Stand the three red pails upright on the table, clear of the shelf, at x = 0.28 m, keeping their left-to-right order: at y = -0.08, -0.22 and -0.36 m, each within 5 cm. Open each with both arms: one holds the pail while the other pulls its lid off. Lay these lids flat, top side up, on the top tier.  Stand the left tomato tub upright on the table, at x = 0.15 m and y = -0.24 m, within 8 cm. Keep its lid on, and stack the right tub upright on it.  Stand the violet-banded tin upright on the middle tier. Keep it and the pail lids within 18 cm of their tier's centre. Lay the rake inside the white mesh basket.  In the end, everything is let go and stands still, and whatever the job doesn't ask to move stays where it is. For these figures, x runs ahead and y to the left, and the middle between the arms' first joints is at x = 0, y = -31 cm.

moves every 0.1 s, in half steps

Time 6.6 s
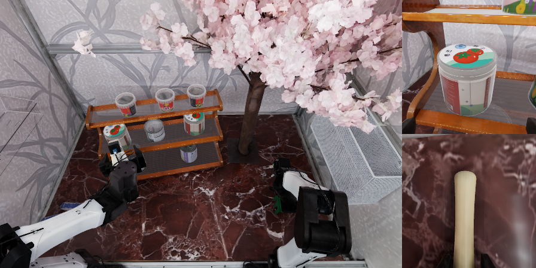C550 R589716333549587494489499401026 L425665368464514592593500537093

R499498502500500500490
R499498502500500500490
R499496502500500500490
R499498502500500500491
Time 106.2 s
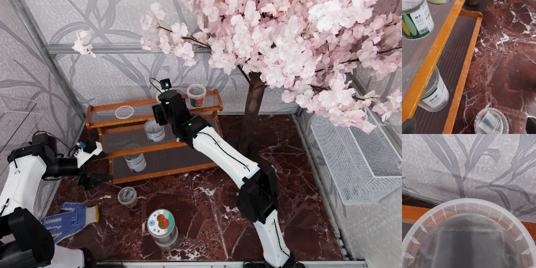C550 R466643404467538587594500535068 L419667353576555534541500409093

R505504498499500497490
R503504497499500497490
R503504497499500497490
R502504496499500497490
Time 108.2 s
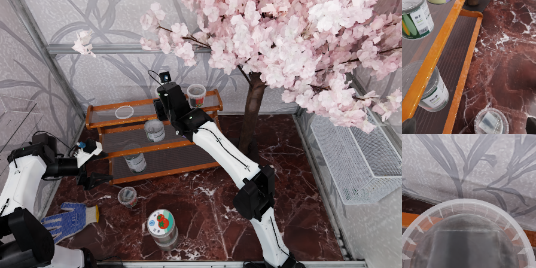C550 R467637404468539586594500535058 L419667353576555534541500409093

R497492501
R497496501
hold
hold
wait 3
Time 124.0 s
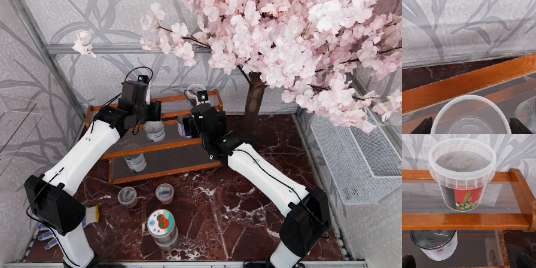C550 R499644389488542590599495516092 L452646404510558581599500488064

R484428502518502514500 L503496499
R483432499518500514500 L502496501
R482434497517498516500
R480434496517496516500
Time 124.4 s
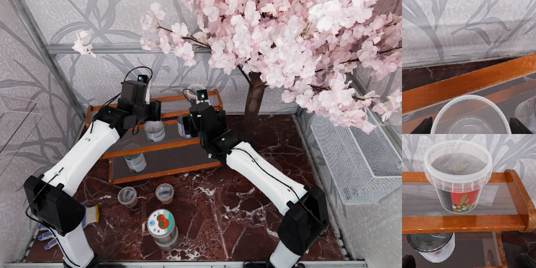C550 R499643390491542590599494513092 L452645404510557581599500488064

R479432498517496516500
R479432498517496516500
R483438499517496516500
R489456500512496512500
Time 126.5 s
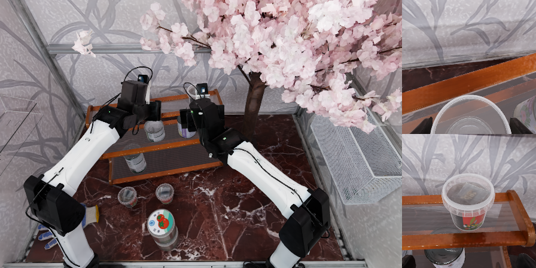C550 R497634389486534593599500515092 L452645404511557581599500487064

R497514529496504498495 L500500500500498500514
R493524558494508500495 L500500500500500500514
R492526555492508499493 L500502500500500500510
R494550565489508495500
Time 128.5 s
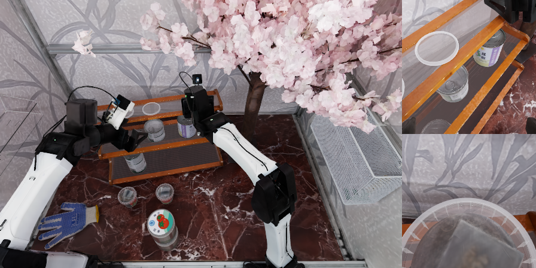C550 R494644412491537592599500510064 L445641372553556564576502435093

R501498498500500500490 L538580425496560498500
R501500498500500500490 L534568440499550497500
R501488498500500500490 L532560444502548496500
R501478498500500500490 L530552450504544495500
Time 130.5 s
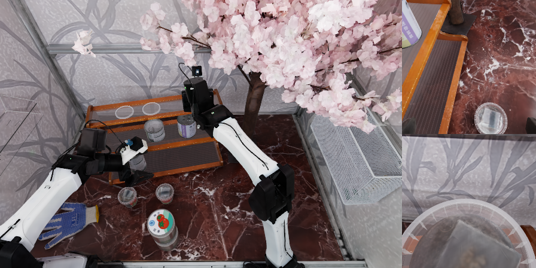C550 R494636412490537592599500510058 L453665354577555531535504406093

L504514484491506496500
L504512486493504497500
L503512488492502499500
L501508492494502500500
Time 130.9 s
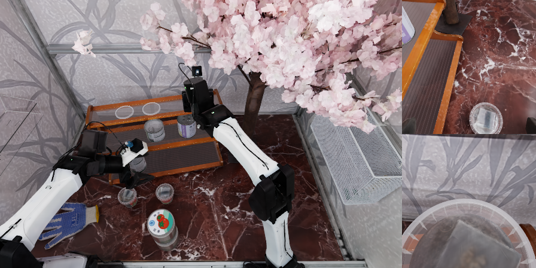C550 R494636412490538592599500510058 L454666352579555528533502405093

L502504496
hold
hold
hold
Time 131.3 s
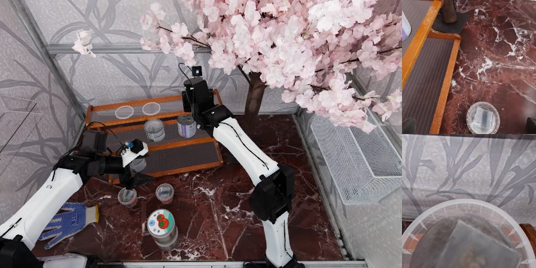C550 R494636412490538592599500510058 L454667352579555527532500405093

hold
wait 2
R505498472502494501500
R510500441502488501500
R512496429502486501500
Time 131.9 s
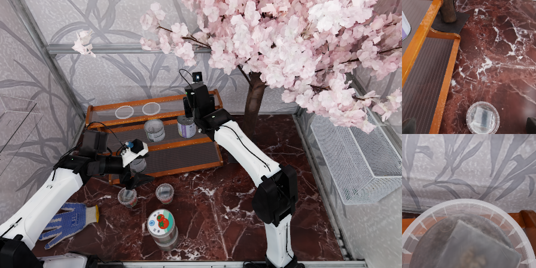C550 R495642408490542590599497512058 L454667352579555527532500405093

R512462416508482508500
R506450407510478508500
R502462414510476508500
R498474412510472508500
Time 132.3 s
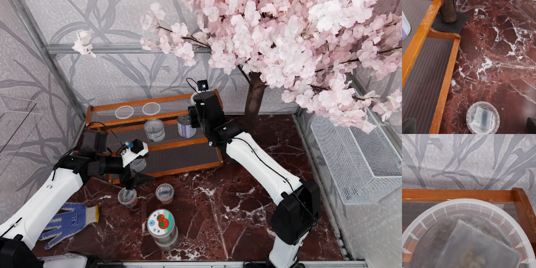C550 R498640396483542589598498520058 L454667352579555527532500405093

R497486414508468508500
R496496416507466505500
R490504420508460508500
R487514423510454508500
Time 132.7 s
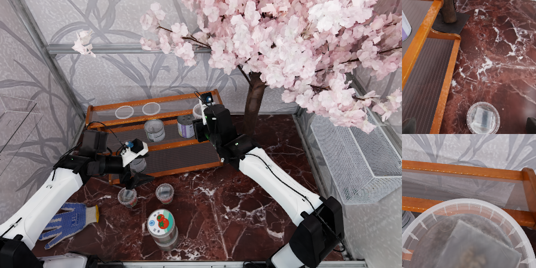C550 R500643385472542586595498532058 L454667352579555527532500405093

R487512443510460508500
R486518444510458508500
R486520444511454509500
R488512451510462508500
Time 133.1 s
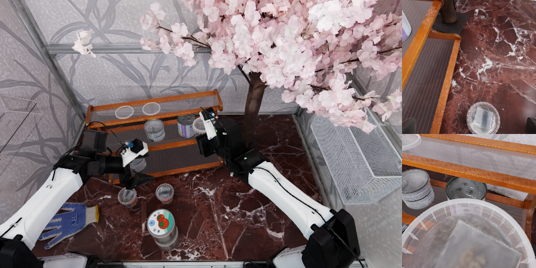C550 R499652375454544578586500551058 L454667352579555527532500405093

R488514447510458508500
R483516443511452509500
R489514448510460508500
R487520443510456508500
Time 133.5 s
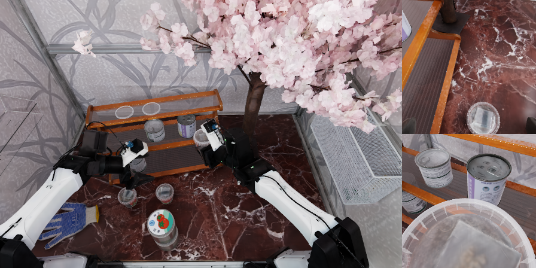C550 R499659369441544568576501565058 L454667352579555527532500405093

R485522437511450509500
R488516445511458509500
R488522441510456508500
R484524435511450509500
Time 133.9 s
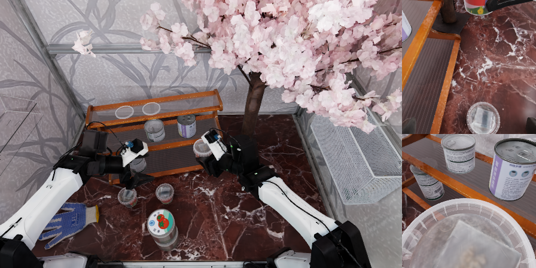C550 R499665363431543558565502576058 L454667352579555527532500405093

R487518443510458508500
R489532443508456508500
R486540446510454508500
R489546450508458508500
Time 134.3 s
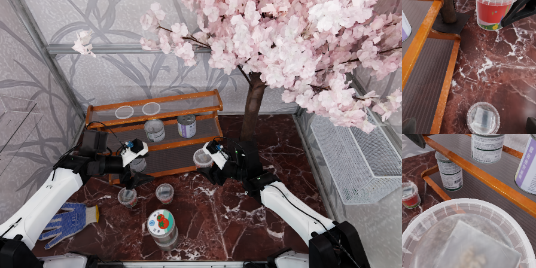C550 R499673356420541544549502587058 L454667352579555527532500405093

R489564454506458507500
R487570458506458507500
R488574460506458507500
R490576463505458509500 L526514496500506500500
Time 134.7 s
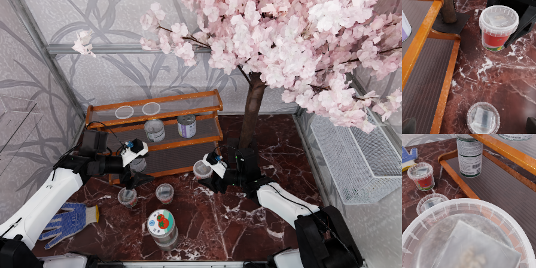C550 R498684353415541532536502593058 L454667352579555527532500405093

R489576465507458509500 L549530492500514500500
R490572468507460509500 L565542490500518500500
R489574465506460511500 L570554488497520501500
R491572464506460511500 L567558489497520501500
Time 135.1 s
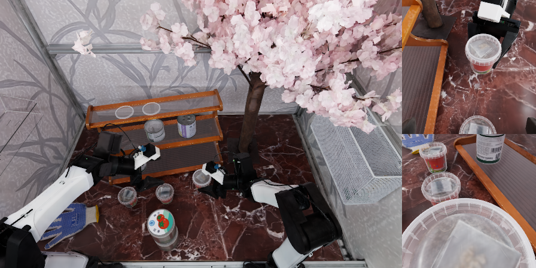C550 R497699352410540517519502598058 L465672350582555518520501402093

R494570463506462511500 L564554492498518499500
R495560465504468510500 L562558491498516499500
R493548471506472511500 L562564491498516499500
R494532478505478513500 L553558492498512499500
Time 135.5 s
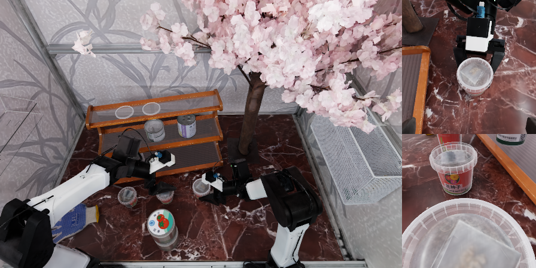C550 R497711349409540507508502600058 L474679349583555509510501401093

R495520481503484512500 L550564495498510499500
R497512481502488512500 L543560496500508500500
R497508481500490511500 L538558497500508500500
R500506480498492510500 L526544496
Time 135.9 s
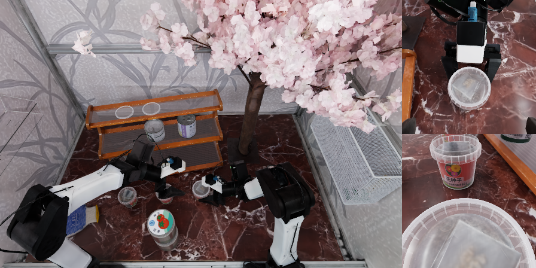C550 R496715349408539505505499600058 L483688348583555503503501400093

R500504478496492509500 L519538495
R500502478494492508500 L517536496498502499500
R502502475492492508500 L516540494
R500504474491492507500 L514540493496502500500
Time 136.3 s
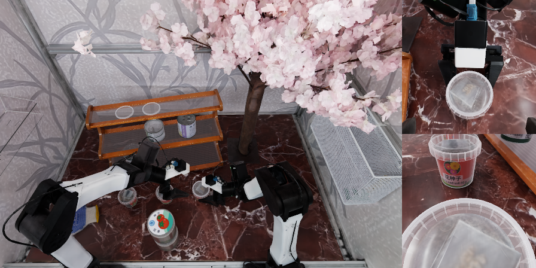C550 R496716350408538505504497600058 L486692349584554502501502400093

R502502475492492508500 L510534491
R501502477491494507500 L510530491496502500500
R502504475491494507500 L508530490
R502506475491494505500 L509532489495502502500
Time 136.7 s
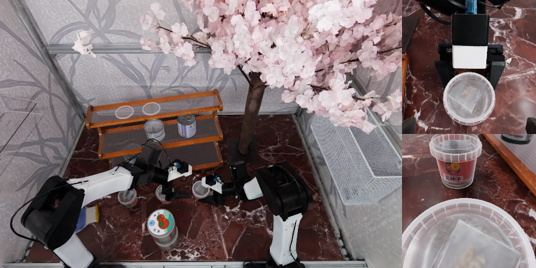C550 R496716350407538505504496600058 L488694349584554501499503400093

R502506475491494505500 L507528488
R502506475490494504500 L504524491
R502506475490494504500 L499520491
R503506473490494504500 L497518492495498502500
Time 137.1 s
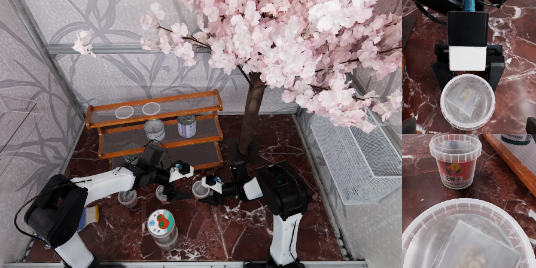C550 R496716350407537505504496600058 L489695349584554500498503400093

R503506473490494504500 L498518490495498502500
R504506476490496504500 L498518490494498504500
R502506479490496502500 L498518490494500504500
R503506484493498501500 L498512495
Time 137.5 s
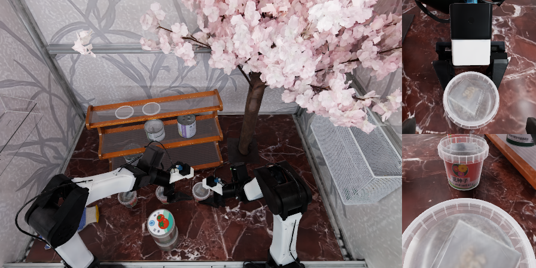C550 R496716348406535502502498600058 L489697348584554500498502400093

R502506490494500500500 L497508497
R503506493 L497504497
R502506496 L497502497
R503506499 L497502497
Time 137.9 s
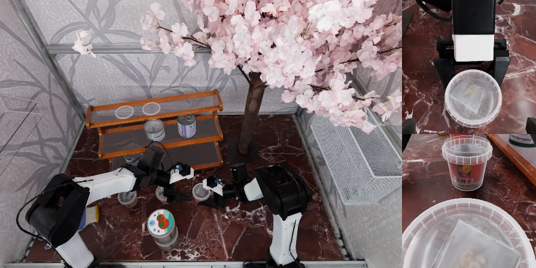C550 R496716347406534501501499600058 L489697348584555499498501400093

R503506499
R503506499
R502506501
R503506499
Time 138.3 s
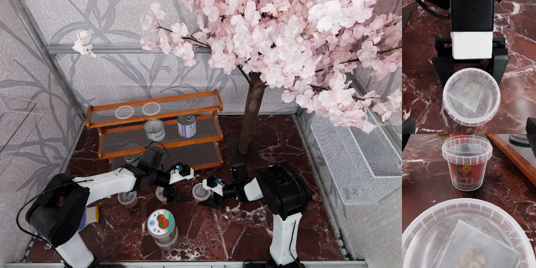C550 R496716347406534501501499600058 L489698347583555499498500400093

R503506499
R502506501
R502506501
R502504501
R502504501
R502504501
R502504501
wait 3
L518506499501498498495
L533512499501498498495
L532514501501498498495
L533518503
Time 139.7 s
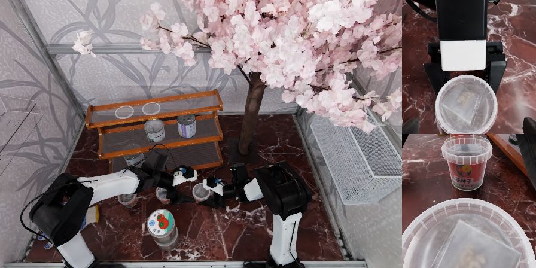C550 R496716347406534501501500600058 L492699346583555498497500400087

L528516510
L530512511
L529510508
L523502512
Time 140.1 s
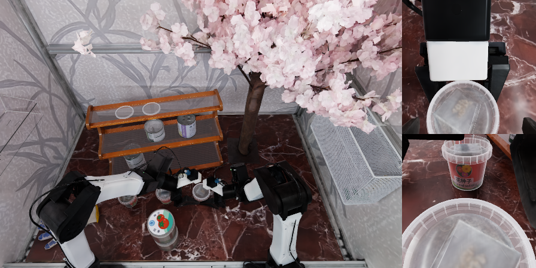C550 R496716347406534501501500600058 L495702345583556497498499400087

L521500513503498497500
L522500516503498497500
L526500515504498495500
L529500514506498496500
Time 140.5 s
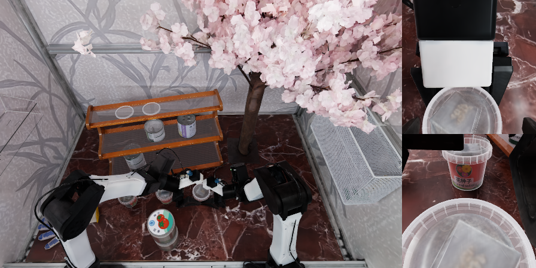C550 R496716347406534501501500600058 L496704345583556497498498400087

L524494515506498496500
L519492517506498496500
L515490517506498496495
L513490516506498496495
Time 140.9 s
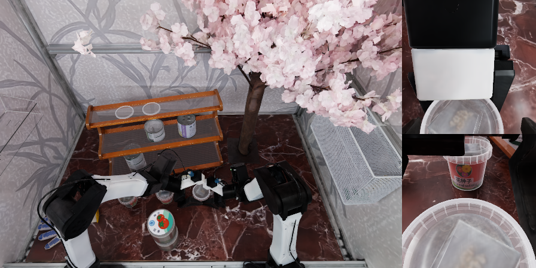C550 R496716347406534501501500600058 L498704345583555497498499400085

L511490515503498497490
L512490514503498497490
L511492509503500497490
L507494503502500496490
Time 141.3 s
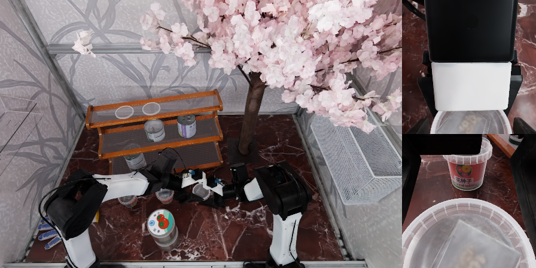C550 R496716347406534501501500600058 L499703347584555499499500400069

L504498502501500498490
L502500501500500500490
L502500501500500500491
L502500501500500500495
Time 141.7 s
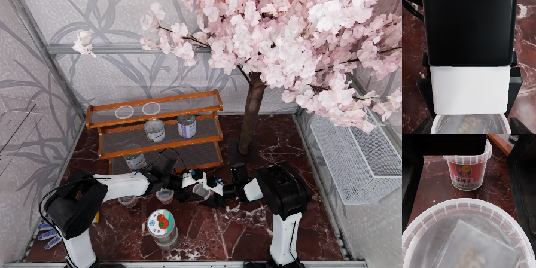C550 R496716347406534501501500600058 L499703347584555499499500400064

L500500500500500500495
L500500500500500500495
L500500500500500500505
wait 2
L500490500
L500480500
L500470500
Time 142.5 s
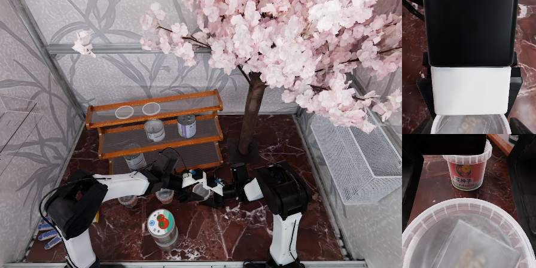C550 R496716347406534501501500600058 L499703347583555499499500400064

L500462500
L487444501
L474424500
L458404502504494495500
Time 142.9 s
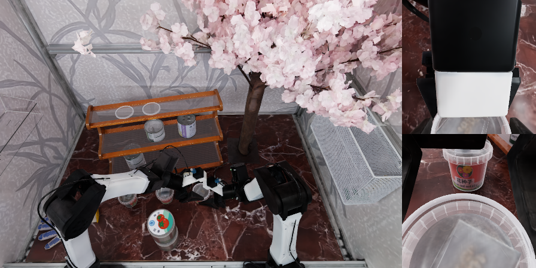C550 R495716346406534499499500600058 L499702346582558498500497400064

L446384505507488494500
R507506509 L442378515508484490500
R505502509 L443394517504476495500
R502500505 L449420513496470498500
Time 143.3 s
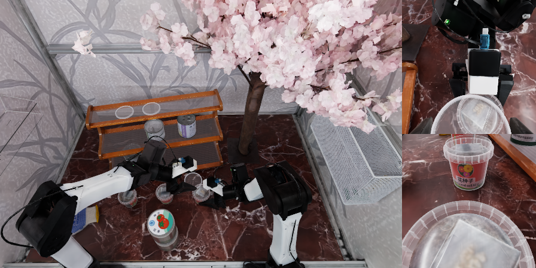C550 R496716346406534500500501600058 L492687349584554507507502400064

R498500504 L456432512496468500500
R498502504503500499518 L452426517497462501500
R500500504503500499518 L444424524497456503500
R497494503504498502513 L447434523497460503500
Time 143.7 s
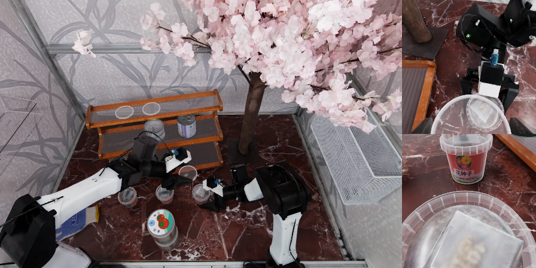C550 R497718346407537501502503600074 L487676351582553519522501402064

R494488504507496505500 L446428531497458503500
R494488504507498505500 L445430533495456502500
R496488505507498505500 L447436532495458502500
R509482504505498504500 L447432538497458503500
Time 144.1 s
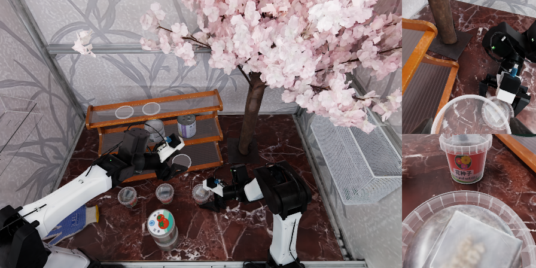C550 R497718346407537501502503600075 L482664357577553535541500409064

R525474502505498504500 L448432546497456503500
R536468502505498504500 L449432550497456503500
R539462499503496503500 L449436554497456503500
R535456495504492506500 L452444558494458504500
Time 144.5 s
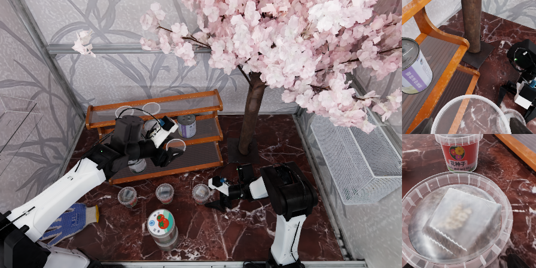C550 R503718347408540504506504600075 L477651365570551549557501418064

R531450493507490509500 L453452565491458505500
R519450491509490510500 L460474548491466505500
R520444489510492513518 L459476546491466507500
R525440491510492513518 L458472549491466507500
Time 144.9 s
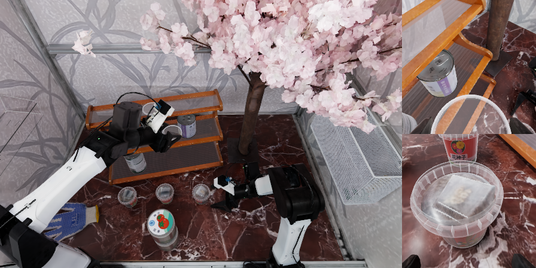C550 R509716347409542504506505600088 L474644374562553558569500427064

R534434497510496513510 L457454562493462506500
R524438499509496515500 L458466548494468504500
R526436494509502515500 L464478550493468506500
R531432493510508513500 L471488559491466505500
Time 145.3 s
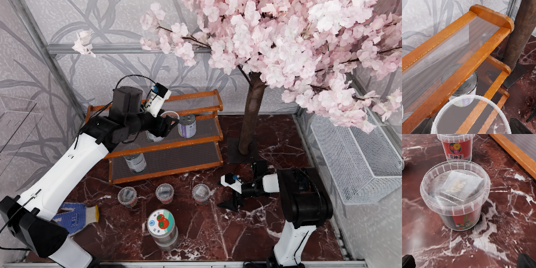C550 R516712347410542508510504599092 L472636383554552566578500437064

R541426496510514513500 L475484576491464505500
R544426494509518510500 L483498582491466505500
R542432492507520509500 L490512580491468505500
R539438490505522509500 L494522576491472505500
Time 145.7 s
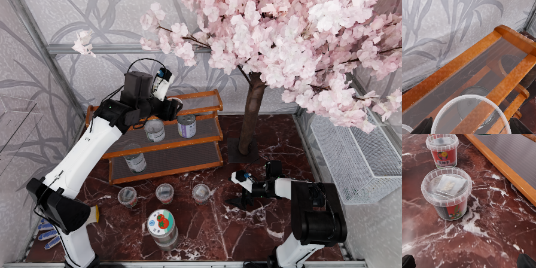C550 R524704348411542521523501597092 L475633397545553572585499448064

R522454494502514510500 L497532564491476507500
R506468496502506510500 L496534550493480506500
R494478498503498508500 L493530536493482506500
R493478497503498508500 L492522529496484505500
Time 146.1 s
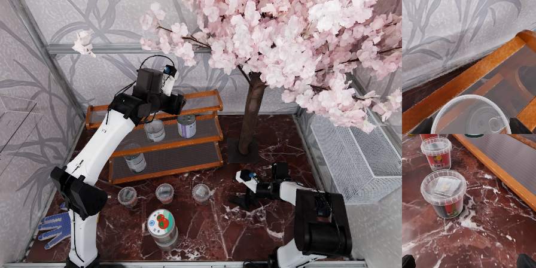C550 R527702347412541525528502596092 L476638407538556574589498455064

R494478498503498508500 L491512522498488504500
R494478498505498509500 L489516511498492504500
R494478498506496507500 L488520502498494506500
R494480498506496507500 L489524500498494506500
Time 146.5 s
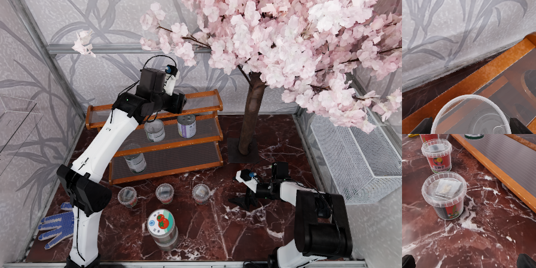C550 R527701347412540525528502596092 L476641409536557574590499457064

R494484498504496506500 L489522500498494504500
R496490500505498504500 L490514498
R497494501 L488502497504496500500
R499496502 L485498494
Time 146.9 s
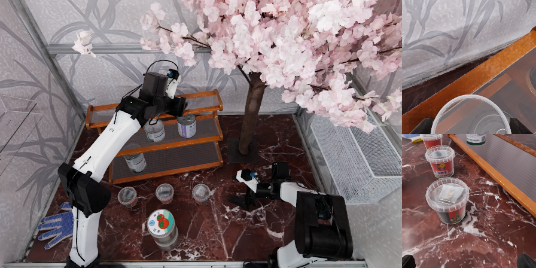C550 R526699347411538525527502596092 L477645410536557574590499457064

L484498491
L484498491
L483498489498496504500
L483498489498496504500
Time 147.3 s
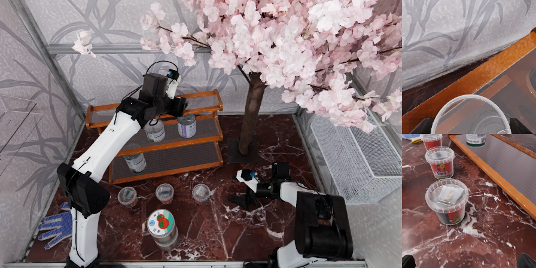C550 R526699347411537525527501596092 L477645410536556575590499457064

L483498489498496504500
L486498492
L492498494
L494498498
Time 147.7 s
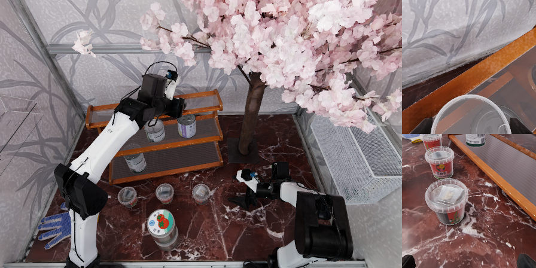C550 R526699347411537525527500596092 L476645409535557575591499458064

L496498498
hold
hold
hold
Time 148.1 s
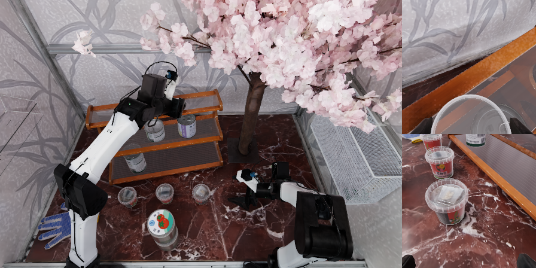C550 R526699347411537525527501596092 L475645409534557575591500459064

hold
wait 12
L502498501500500500514
L502496501500500500514
L502498501500500500510
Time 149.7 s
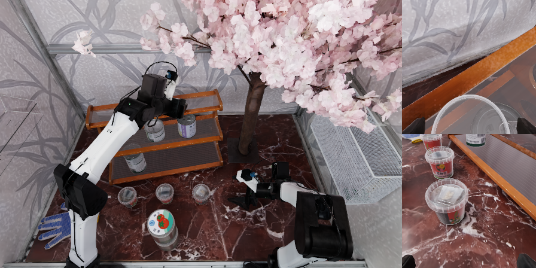C550 R526699347411537525527501596092 L475645409534557575591500459077

hold
L501496503
L499496502
L497476492
L493458482
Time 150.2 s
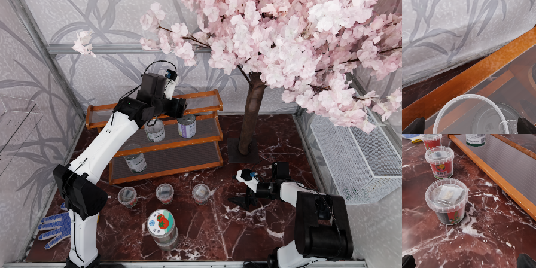C550 R526699347411538525527501596092 L475643408534557575591500459078

L481454457503492499516
L473468436505486498516
L474490439502486501508
L476486438508482497500
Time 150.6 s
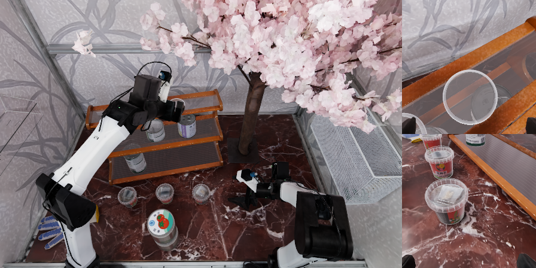C550 R526699347411538525527500596092 L471638398531557577593501463093

L474482443514476493500
L470498442513474495500
L469494439516472494500
L468486443518472493500
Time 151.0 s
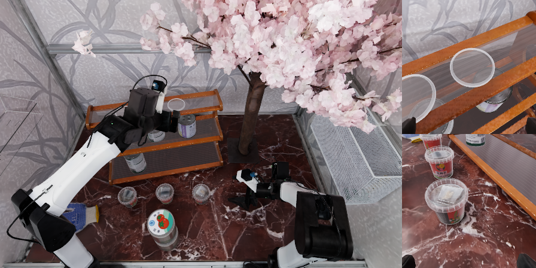C550 R526699347411538525527500596092 L467637387523553582596502472093

L466488447516472492500
L475488468514478493500
L477492477511480494500
L480502481508482497500
